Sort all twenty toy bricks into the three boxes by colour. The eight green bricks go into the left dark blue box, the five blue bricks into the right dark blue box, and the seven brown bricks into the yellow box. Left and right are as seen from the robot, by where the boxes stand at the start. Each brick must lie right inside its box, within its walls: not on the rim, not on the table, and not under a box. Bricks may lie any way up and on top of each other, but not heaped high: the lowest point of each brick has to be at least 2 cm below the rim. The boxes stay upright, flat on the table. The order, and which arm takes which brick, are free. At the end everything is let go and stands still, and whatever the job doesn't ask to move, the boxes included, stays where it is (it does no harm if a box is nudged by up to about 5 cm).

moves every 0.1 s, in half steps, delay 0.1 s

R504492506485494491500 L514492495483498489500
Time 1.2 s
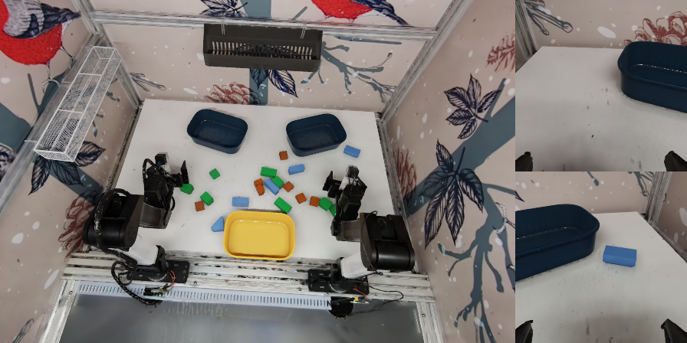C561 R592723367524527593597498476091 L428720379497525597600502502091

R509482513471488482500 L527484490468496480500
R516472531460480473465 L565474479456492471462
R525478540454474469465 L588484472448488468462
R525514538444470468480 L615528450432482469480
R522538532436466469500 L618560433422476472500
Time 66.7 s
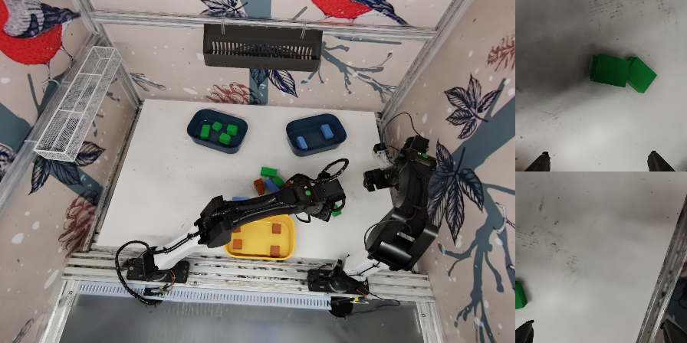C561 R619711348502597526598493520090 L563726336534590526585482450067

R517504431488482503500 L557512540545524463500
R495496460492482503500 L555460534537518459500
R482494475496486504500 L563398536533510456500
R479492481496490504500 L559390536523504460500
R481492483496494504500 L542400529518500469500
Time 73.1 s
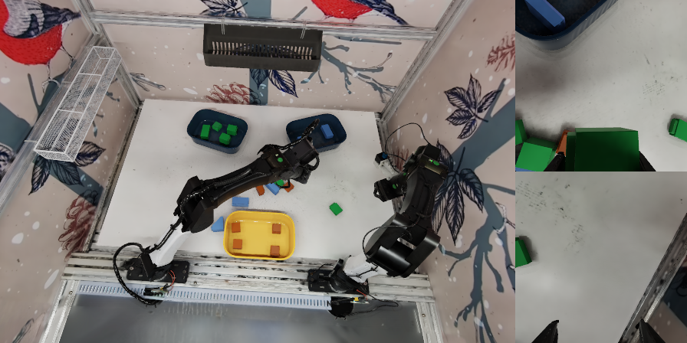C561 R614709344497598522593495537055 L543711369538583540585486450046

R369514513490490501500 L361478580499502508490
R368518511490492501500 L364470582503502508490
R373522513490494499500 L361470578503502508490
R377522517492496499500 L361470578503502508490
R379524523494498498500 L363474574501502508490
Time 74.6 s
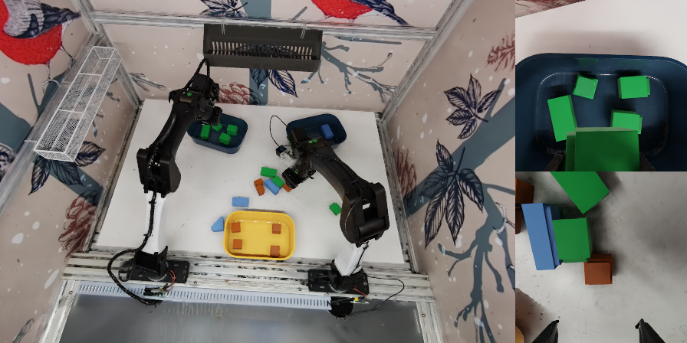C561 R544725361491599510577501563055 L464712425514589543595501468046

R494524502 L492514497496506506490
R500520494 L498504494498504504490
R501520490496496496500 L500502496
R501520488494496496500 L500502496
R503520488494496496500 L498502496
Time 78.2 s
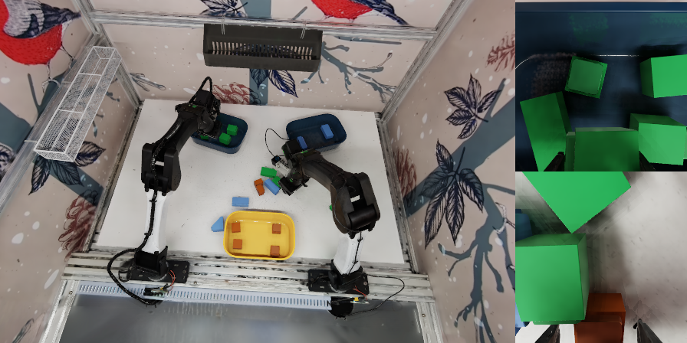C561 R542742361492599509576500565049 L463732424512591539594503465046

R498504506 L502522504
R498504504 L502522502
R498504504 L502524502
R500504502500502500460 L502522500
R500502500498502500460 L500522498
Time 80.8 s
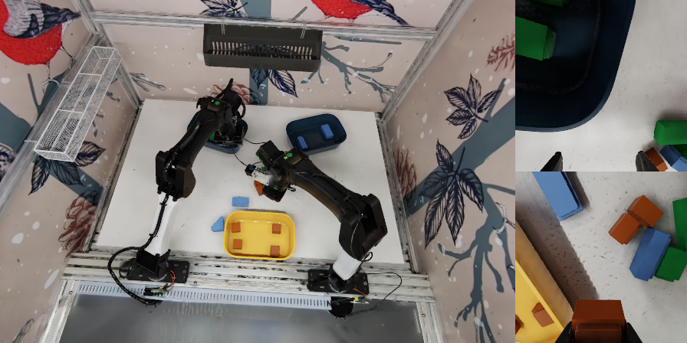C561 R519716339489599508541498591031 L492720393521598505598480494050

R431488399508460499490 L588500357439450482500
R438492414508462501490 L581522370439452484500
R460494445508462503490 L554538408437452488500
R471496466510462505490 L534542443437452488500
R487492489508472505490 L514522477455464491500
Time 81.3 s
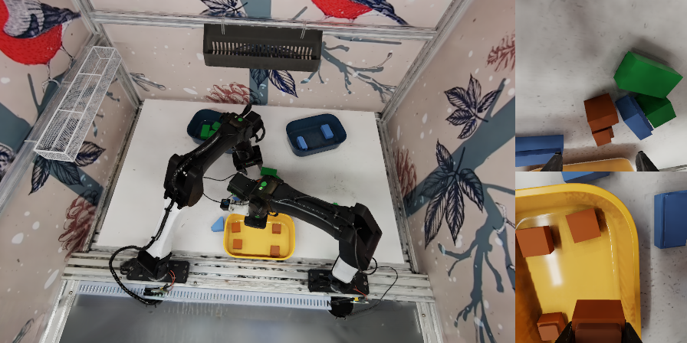C561 R507719320489599505514497599031 L508726371530593480594476526050

R494488498508482505490 L503520486466476496500
R496482502507490508490 L497508486478486500500
R498482502506492506490 L497494486484492499500
R500482500504494506490 L495492486486494499500
R500482500504494506490 L495492486488496499500
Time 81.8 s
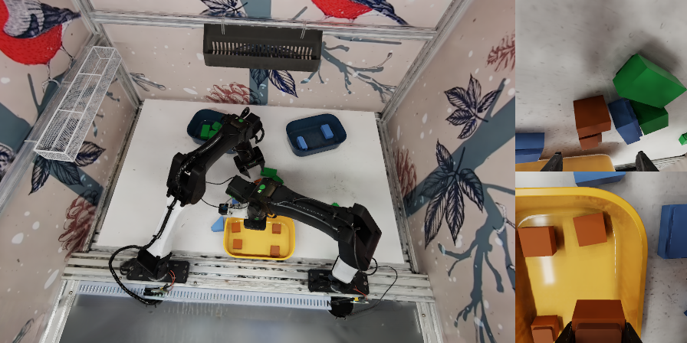C561 R506720321489599506509495600031 L509729371533591474590477536050

R500482500504496506490 L493498486488496501500
R500486500 L491502491490498503500
R500492500 L494504494494498502500
L496504498
L498504498
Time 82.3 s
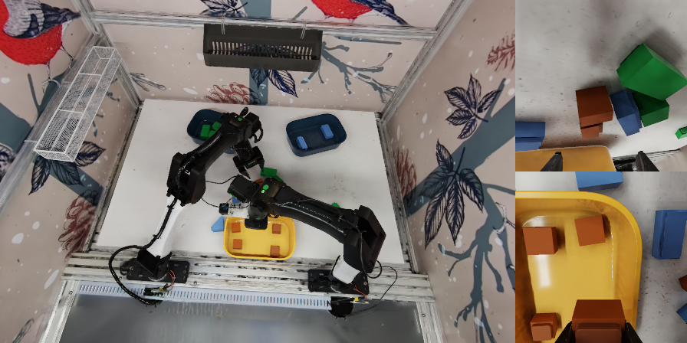C561 R506717321486599508506493600031 L508728370534589470590479539050

L498504498
L498504498
L498504498
L500504498
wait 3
R500514500
R500526500
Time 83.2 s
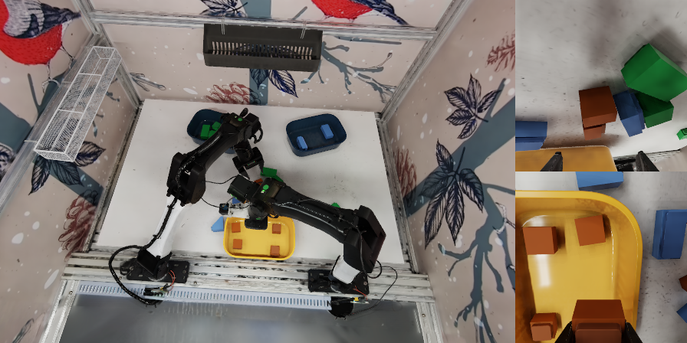C561 R506717321486599508506493600031 L508728369534589469590480540050

R498560500
R494586502
R490598505
R485600509
R481578511 L508510495
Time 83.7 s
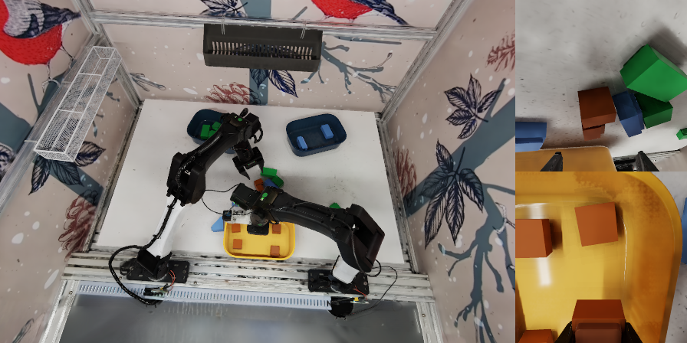C561 R509732319488599506506494600031 L508729370534589470590479539050

R479560514 L517520489
R481532511 L517544489
R485518509 L520560493
R492512505 L518556501506502496500
R498514502 L517542509508500495500
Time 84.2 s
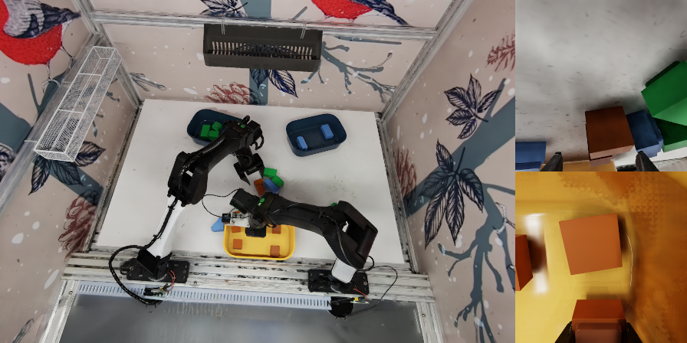C561 R506738321485598509506492600031 L508739367532589467590483540050

R500514500498502496514 L515522513508500495500
R502512500498502496512 L513510509506500496500
R502508500498502498511 L508504505
L506504500
L504502500
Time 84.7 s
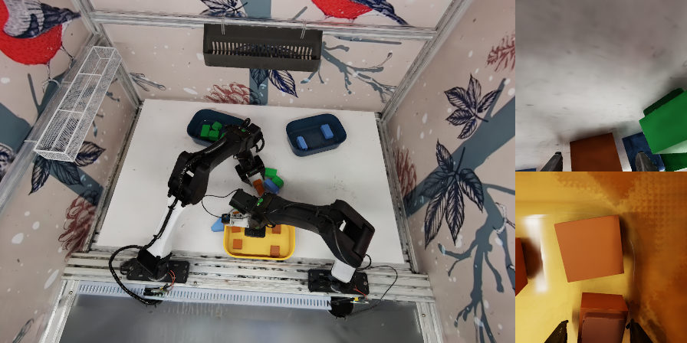C561 R506740321486599508506493600042 L510741368534589470589479540050

L504502498
R500476500 L504502498
R502454500
R506410500500504500500 L502502498500502500460
R510368501500508502500 L500502498500500500460
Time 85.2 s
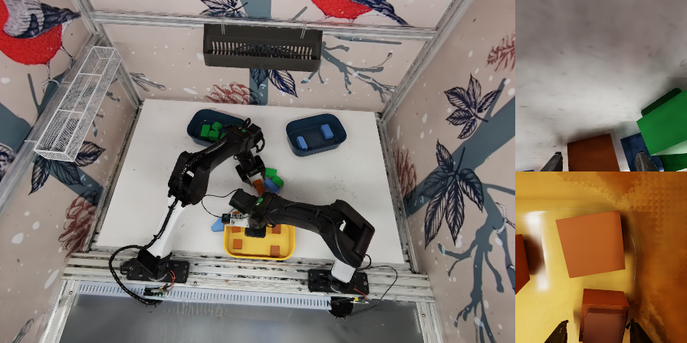C561 R507738320488599507507494600042 L510741368534589470589479540042

R543346507498520504540 L500502500500500502466
R581344506496530502540 L500502500500500502466
R633382506492538499531 L498482498500500502466
R663416506488540495510 L498462496
R675452505486540495505 L498434496
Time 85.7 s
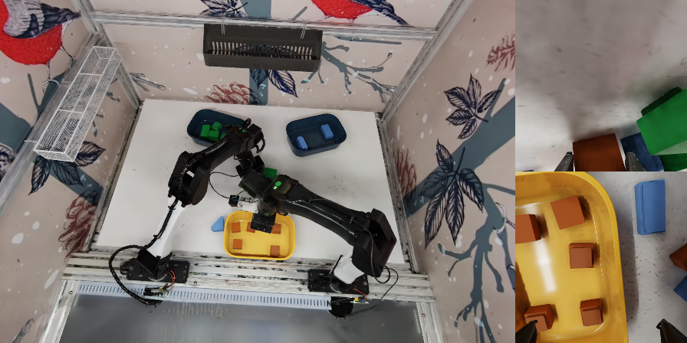C561 R519712326485598511526493596090 L510741368534589470589480540035

R676478499484536495500 L498410496504502502490
R672496498484532497500 L499390486510508505490
R666498498486528499500 L496382472517514511490
R660496500490524503500 L494380446521520515490
R655494503492522503500 L495376430525522514490
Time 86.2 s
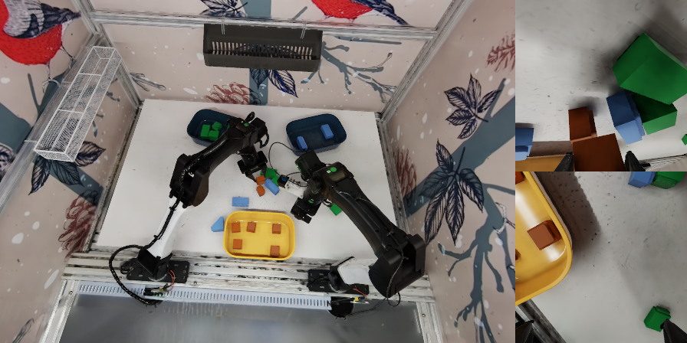C561 R552710330490599508554498584090 L512730366530591471591481536035

R652494501492520503500 L494384412529524514490
R649494503492518505500 L495400402529524514490
R647492505492518505500 L494432392527522516490
R645490514492518505500 L498454394527520516490
R644486520496518504500 L501470400529518516490
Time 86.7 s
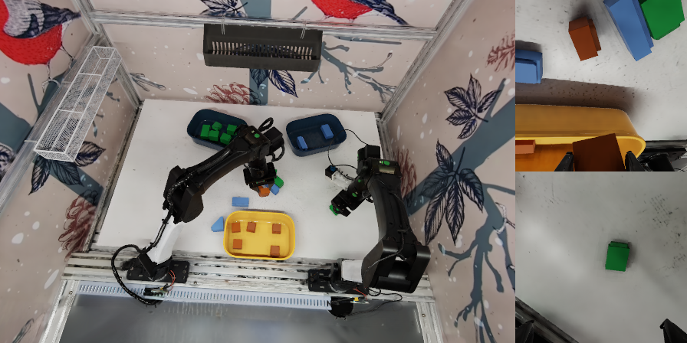C561 R590711334492600505577502564090 L515715342515596478598488514035

R644484520496520504500 L506474411531516514490
R632490517496520504500 L507480431533516512490
R619496515496522504500 L504486448531514510490
R583502506494524504500 L500492474531514512490
R556504502494528504500 L495494490529514512490
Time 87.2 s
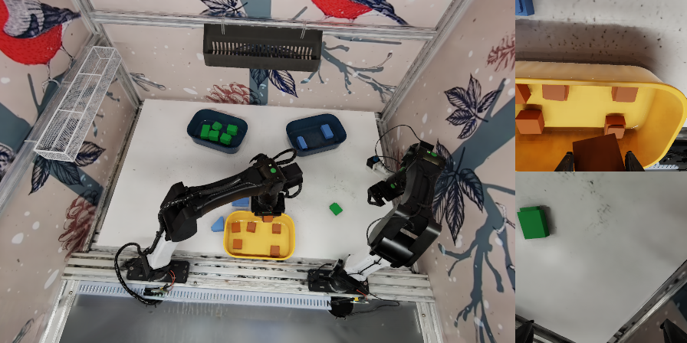C561 R619711340493600505589504546090 L518716322501599488600499497035

R524498496496520502500 L495486508525510506490
R508492495498512502500 L491486517518504503490
R502490494498506502500 L491486521514500501490
R502490494 L491486519512500501490
R502490494 L493484517510500499490
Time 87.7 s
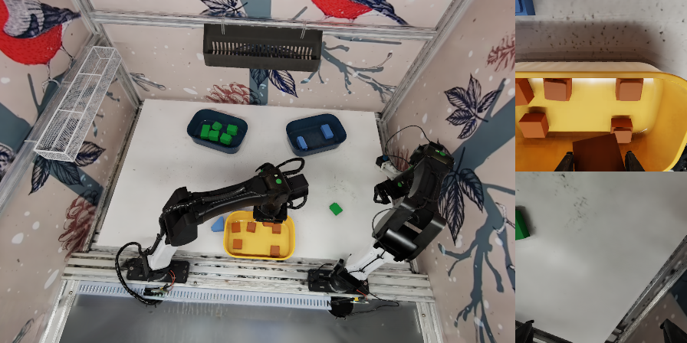C561 R622713340493600504592505539090 L518717321498600495600502492034

R500490494 L493484517510500499490
R500492494 L495484512508500499490
R498496494 L497484508
R498498494 L498486504
R498500496 L498486502
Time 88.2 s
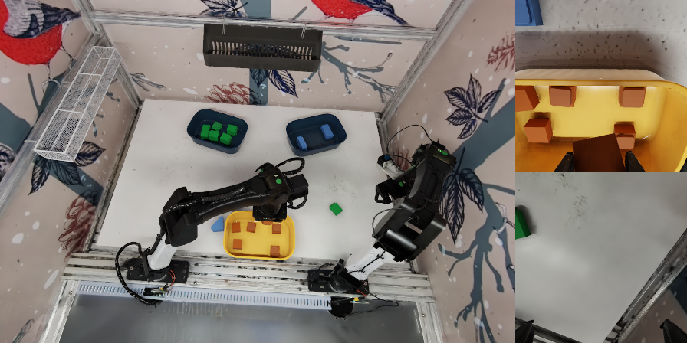C561 R622711339492600504592505539090 L517717323496600498600504492034

L500486500
L500490500
L500496498
hold
hold
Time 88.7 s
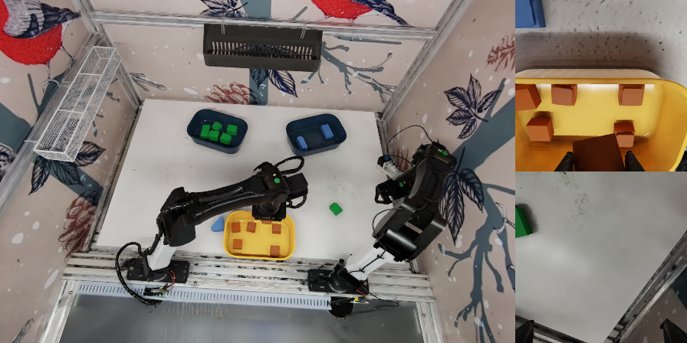C561 R622711339492600503592506538090 L517715323497600499600503492034

L502512500
L502524502
L502560502
L502594500
L504610502
L513608507
L519586509501500492490
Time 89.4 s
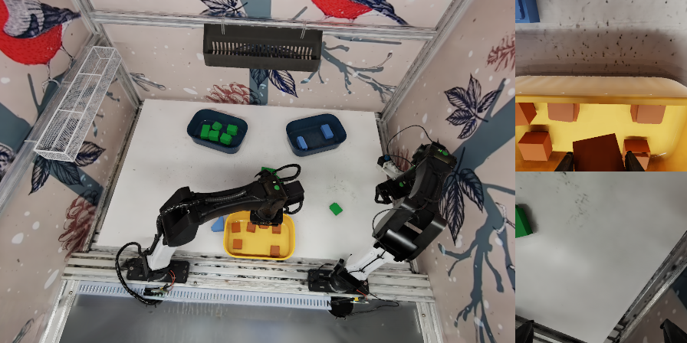C561 R622711339492600503592506538090 L515726322495600498600505492034

L519572509502500494490
L515554507
L508542505
L500540502
L496540500496500504490
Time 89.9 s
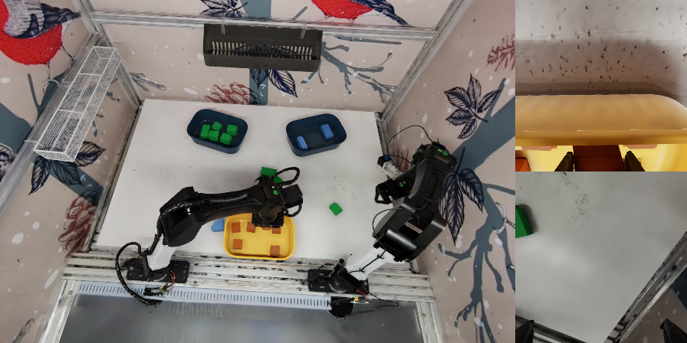C561 R622711339492600503592506538090 L518732323501600501600499492034

L492540499496500506514
L492538499496500506512
L494534498496500506511
L496524500
L498512500
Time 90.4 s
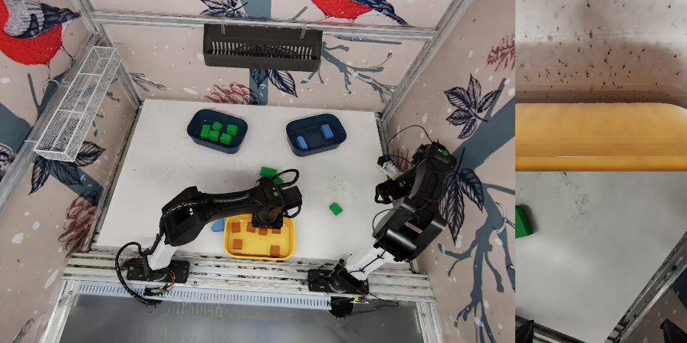C561 R622711339492600503592506538090 L517737323498600500600502492046

hold
L500476498
L498452496
L508414497502506496500
L520380501505510490500
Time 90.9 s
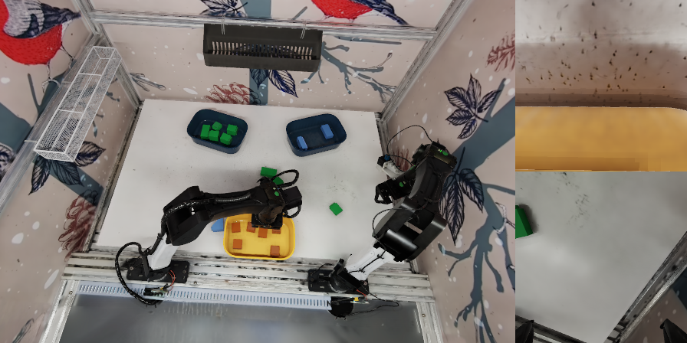C561 R622711339492600503592506538090 L517736323497600499600503492046

L561376510515526479521
L589384516524540472521
L624412523532550470512
L644444528538554471500
L655480533542554477500
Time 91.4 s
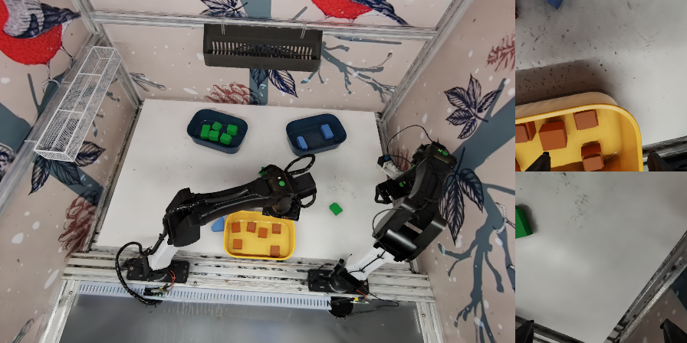C561 R622711339492600504592506538090 L537714328518598511595486470066

L661492539546554475500
L670488544552552470500
L678478545558552464500
L665496542562550463500
L653520537564550465500
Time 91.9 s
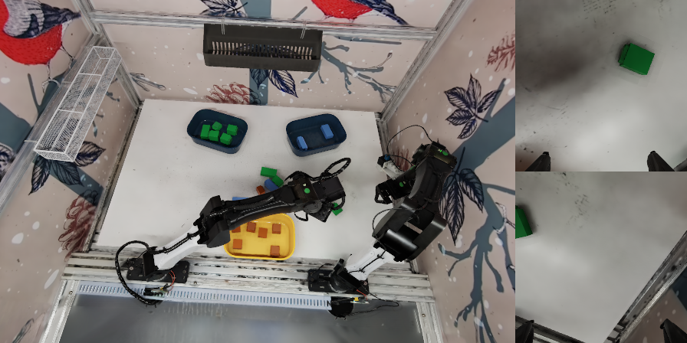C561 R622711339492600504592506538090 L567720335537589526577486438066

L612534528566546471500
L588536524568544469500
L563504517552532472500
L563430515539520463500
L569380517529510458500
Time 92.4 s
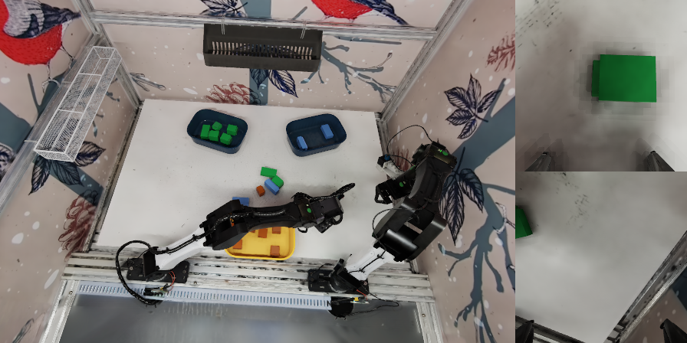C561 R622711339492600504592506538090 L575741337547580537558503419066

L549396511520504468500
L534404504514502475500
L532408502512500475500
L528412502510500477500
L522430502507500481500
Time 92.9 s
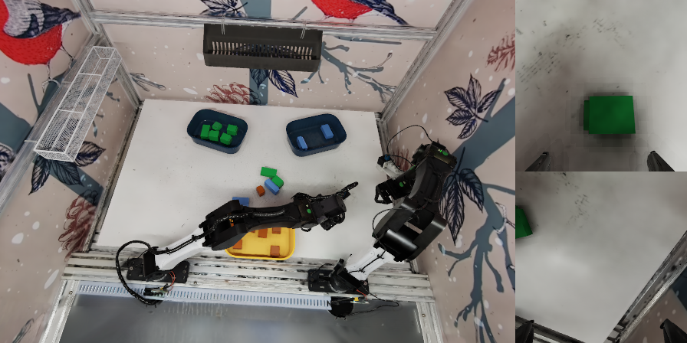C561 R622711339492600504592506538090 L580733338555573541557503418066

L512464503503500490500
L504496504
L498514502
L498516500
L498516500
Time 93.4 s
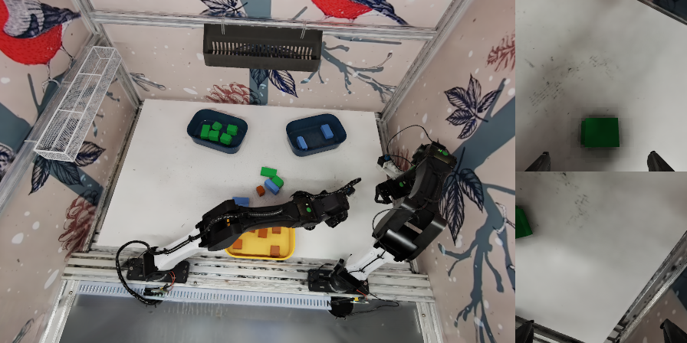C561 R622711339492600504592506538090 L582726338559568543557502418066

L498516500
L498516500
L498514500
L498514500
L498514500
L498514498
L500514498
L500514498
L498512500
L498512498
L498510498
L500506498
hold
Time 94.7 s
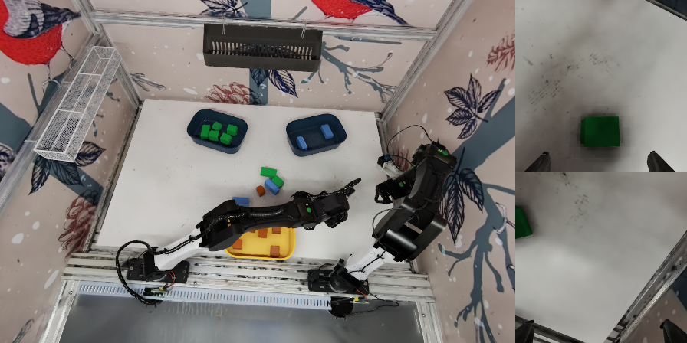C561 R622711339492600504592506538090 L582727338559569542557502418066

hold
hold
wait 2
L505504510
L507510520
L520528525
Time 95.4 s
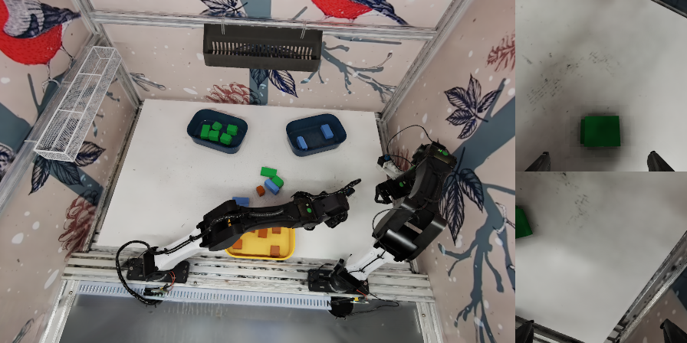C561 R622711339492600504592506538090 L582728338559569542557502418066

L528546530
L524562526
L513570517
L502556506
L506530504
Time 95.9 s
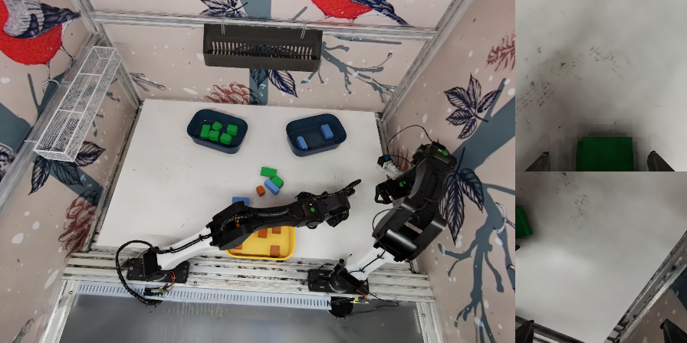C561 R622711339492600504592506538090 L585741342556571542557503418066

L508508503502500494500
L506502504
L502506504
L502508504
L500508502
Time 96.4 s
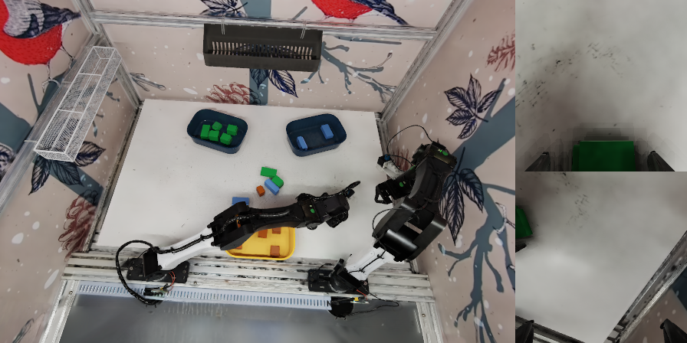C561 R622711339492600504592506538090 L586740342558570542557502418066

L500508502500500498493
L500506502500500498493
L498506502500500500495
hold
hold
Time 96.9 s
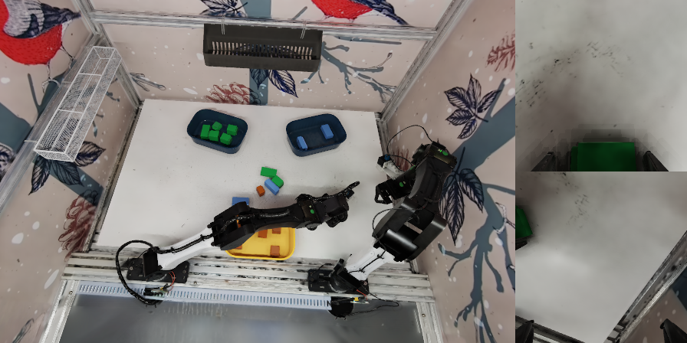C561 R622711339492600504592506538090 L587741342559569542557502418059

hold
L498502502500500500460
L500500500500500500460
L500500500500500500460
L500500498500500502460
